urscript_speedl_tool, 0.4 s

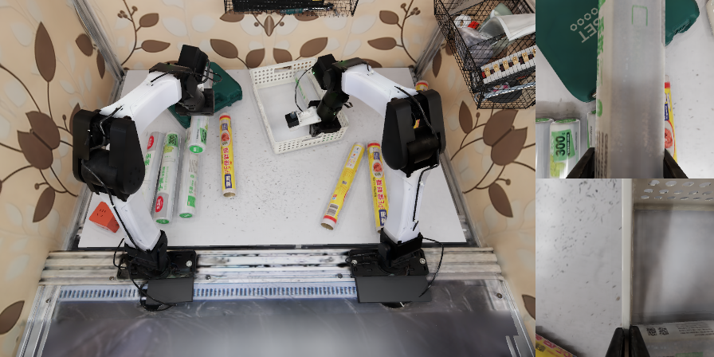R 141 746 570, -21 98 1, -26 -7 96, 6. L -196 690 614, -1 89 45, 100 0 1, 48. Camera 839, 0 88 48, 100 0 0

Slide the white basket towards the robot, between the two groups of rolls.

speedl(in_tool([0.142, -0.156, 0.031, -0.07, 0.00, 0.35]), a=5) # right
rq_move(254) # right
speedl(in_tool([0.000, 0.000, 0.000, 0.00, 0.00, 0.00]), a=5) # left
rq_move(158) # left
